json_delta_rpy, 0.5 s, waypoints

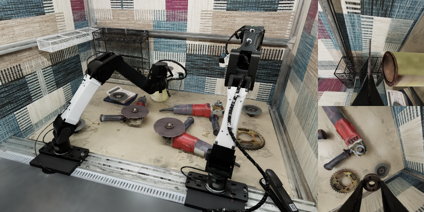R 478 -345 218, 31 15 -94, 89 -41 23, 38. L 552 48 194, 97 26 -3, -2 -8 -100, 2. Camera -531 -268 600, 84 26 -48, 29 -96 -1

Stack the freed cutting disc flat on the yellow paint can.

{"right": {"position": {"x": 0.1, "y": 0.0, "z": 0.2}, "rotation": {"roll": 0.0, "pitch": -0.1, "yaw": 0.0}, "grip": 0.00}, "left": {"position": {"x": -8.1, "y": -1.7, "z": -49.8}, "rotation": {"roll": 3.9, "pitch": 5.1, "yaw": -0.4}, "grip": 0.00}}
